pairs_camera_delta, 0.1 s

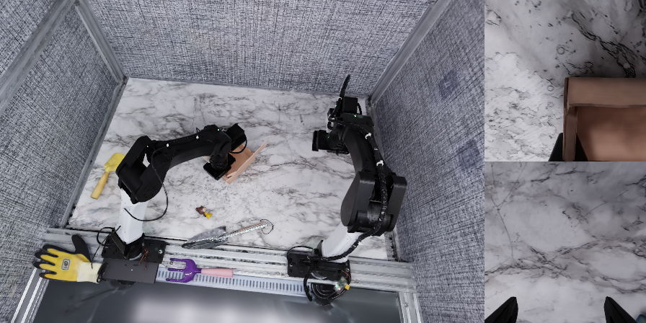R 293 -50 926, -3 19 98, 99 11 1, 73. L -82 46 977, -3 46 89, 68 -64 36, 6. Camera 915, 2 -46 -89

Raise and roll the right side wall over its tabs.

R: position x=+33 y=+39 z=-16 rotation rx=-2.7 ry=+3.4 rz=+6.9 grip=+6 | L: position x=+3 y=+1 z=-2 rotation rx=-0.4 ry=+0.9 rz=-0.1 grip=+25
